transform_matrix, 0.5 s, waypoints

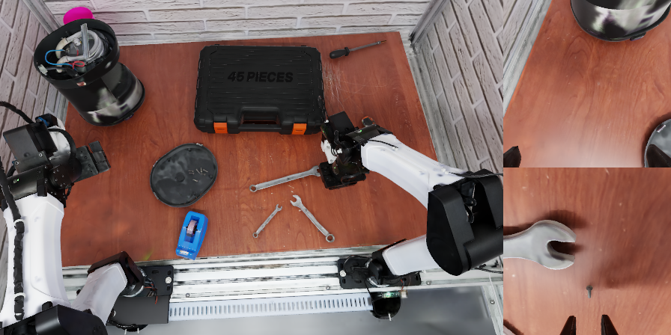R 233 -220 41, -2 1 -100, 18 -98 -1, 18. L 268 404 165, 53 18 -83, 34 -94 1, 94. Camera -21 19 856, 35 -2 -94, -4 -100 1
right matrix: 0.984 0.178 -0.020 0.233 0.178 -0.984 0.007 -0.220 -0.019 -0.011 -1.000 0.041; gripper: 0.018
left matrix: 0.775 0.340 0.532 0.268 0.287 -0.940 0.183 0.404 0.563 0.011 -0.827 0.165; gripper: 0.094

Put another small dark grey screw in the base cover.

right matrix: 0.985 0.170 -0.011 0.240 0.170 -0.985 0.007 -0.220 -0.010 -0.009 -1.000 0.018; gripper: 0.019
left matrix: 0.776 0.339 0.532 0.269 0.286 -0.941 0.182 0.404 0.562 0.011 -0.827 0.165
